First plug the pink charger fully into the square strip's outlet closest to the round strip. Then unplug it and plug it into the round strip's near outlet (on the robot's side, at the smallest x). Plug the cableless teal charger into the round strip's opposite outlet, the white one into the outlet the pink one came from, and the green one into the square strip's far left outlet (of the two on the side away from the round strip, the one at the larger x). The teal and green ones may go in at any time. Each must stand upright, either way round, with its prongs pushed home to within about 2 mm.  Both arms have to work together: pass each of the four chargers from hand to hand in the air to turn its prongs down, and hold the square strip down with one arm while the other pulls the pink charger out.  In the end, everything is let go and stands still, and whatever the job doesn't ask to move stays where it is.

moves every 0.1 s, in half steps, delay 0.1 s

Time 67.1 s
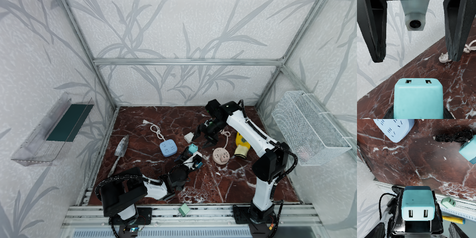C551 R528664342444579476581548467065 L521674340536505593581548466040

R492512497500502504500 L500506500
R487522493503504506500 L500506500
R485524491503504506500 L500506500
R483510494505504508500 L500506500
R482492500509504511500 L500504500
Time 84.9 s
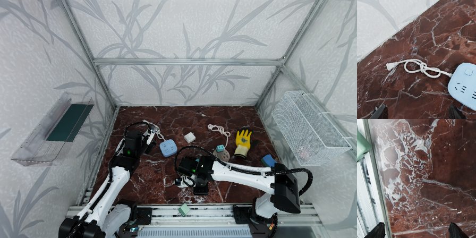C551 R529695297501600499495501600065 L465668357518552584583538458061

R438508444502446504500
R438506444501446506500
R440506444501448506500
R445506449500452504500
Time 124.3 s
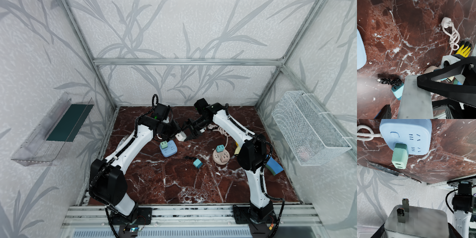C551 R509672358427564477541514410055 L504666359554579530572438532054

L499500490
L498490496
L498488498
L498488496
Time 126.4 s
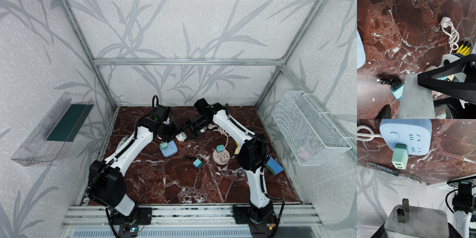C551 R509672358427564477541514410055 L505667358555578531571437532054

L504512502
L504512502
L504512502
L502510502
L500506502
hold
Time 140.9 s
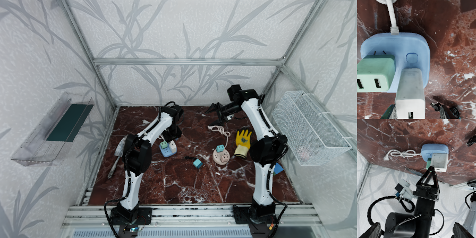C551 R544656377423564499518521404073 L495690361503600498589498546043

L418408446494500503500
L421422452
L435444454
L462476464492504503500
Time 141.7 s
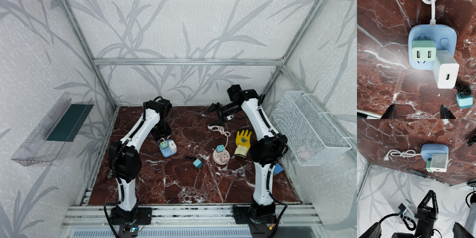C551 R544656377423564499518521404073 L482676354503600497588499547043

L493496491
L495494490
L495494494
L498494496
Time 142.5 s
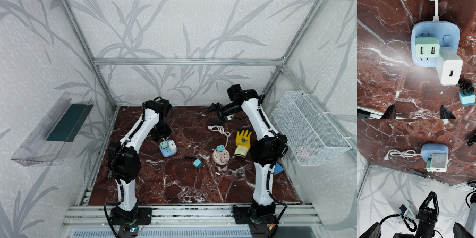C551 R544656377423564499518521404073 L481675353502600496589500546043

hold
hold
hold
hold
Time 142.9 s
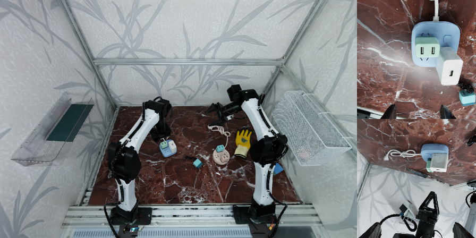C551 R544656377423564499518521404073 L481675353502600496589500546043

hold
hold
hold
hold
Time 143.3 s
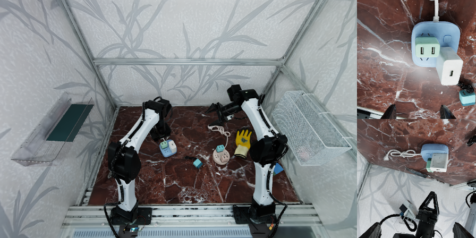C551 R544656377423564499518521404073 L481675353502600496589500546043

hold
hold
hold
hold
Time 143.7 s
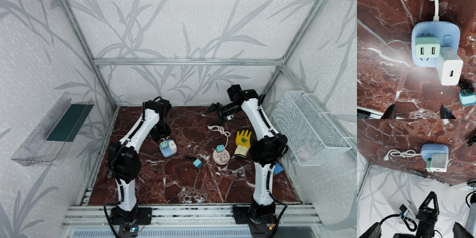C551 R544656377423564499518521404073 L481675353502600496589500546043

done
